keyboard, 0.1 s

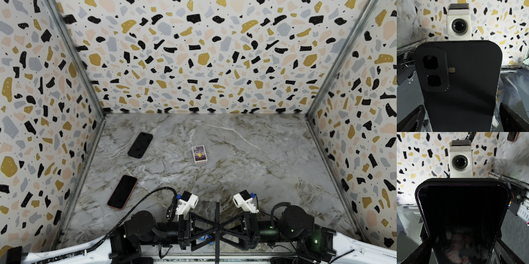R 75 631 185, -100 6 -1, 6 100 -1, 74. L 47 631 185, 100 -5 1, -5 -100 -1, 86. Camera 889, 1 76 65, 100 -1 0

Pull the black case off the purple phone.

R> f1 s2 x24 L> f1 x36
